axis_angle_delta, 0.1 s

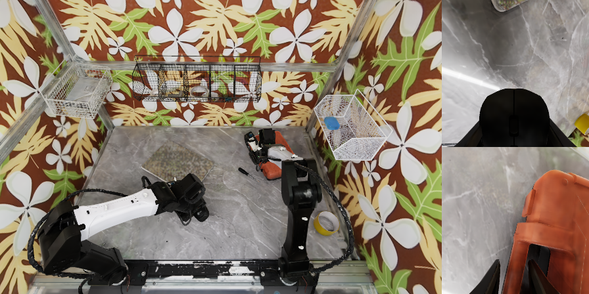R 514 -239 40, 54 12 -83, 48 -86 19, 31. L 210 28 98, 24 -33 -91, 54 -74 40, 57. Camera -118 -57 882, 63 -1 -78, 0 -100 1

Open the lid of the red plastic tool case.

right position: 0.1 0.1 0.0; rotation: 0.29 -0.08 0.95 0.5; gripper: 3.1
left position: 0.0 0.0 0.0; rotation: -0.16 0.09 -0.98 0.1; gripper: 3.0
